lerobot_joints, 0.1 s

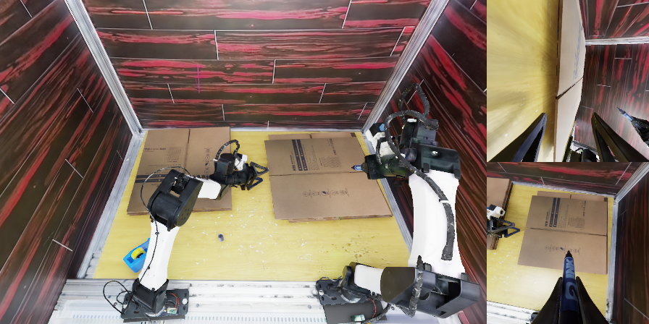R joints -20 71 86 -72 -14 -21, 282 -356 296, 56 5 -82, 9 -100 0, 18. L joints -31 131 74 34 41 -72, 427 -71 65, 27 -91 -31, 6 -31 95, 64. Camera -120 35 874, 61 -3 -79, -6 -100 -1
{"right_j1.pos": -19.7, "right_j2.pos": 71.5, "right_j3.pos": 86.4, "right_j4.pos": -72.2, "right_j5.pos": -13.7, "right_j6.pos": -20.5, "right_grip.pos": 19, "left_j1.pos": -30.6, "left_j2.pos": 130.9, "left_j3.pos": 73.5, "left_j4.pos": 33.9, "left_j5.pos": 40.6, "left_j6.pos": -72.3, "left_grip.pos": 69}

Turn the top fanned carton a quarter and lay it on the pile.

{"right_j1.pos": -19.7, "right_j2.pos": 71.5, "right_j3.pos": 86.4, "right_j4.pos": -72.2, "right_j5.pos": -13.7, "right_j6.pos": -20.5, "right_grip.pos": 0, "left_j1.pos": -31.3, "left_j2.pos": 134.3, "left_j3.pos": 75.8, "left_j4.pos": 35.7, "left_j5.pos": 40.0, "left_j6.pos": -71.0, "left_grip.pos": 70}
